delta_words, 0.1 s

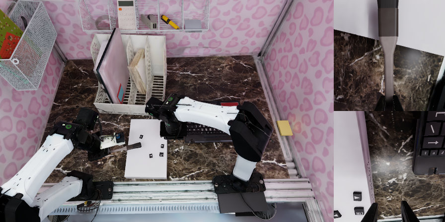R 13 783 322, 4 100 0, 100 -4 0, 29. L -256 784 263, 28 96 5, 23 -1 -97, 10. Camera 875, -2 87 50, 100 2 0

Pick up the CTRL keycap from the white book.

R left 28 up 3 near 32 cw 3 tipleft 1 open 1 L right 0 tipaway 0 close 10
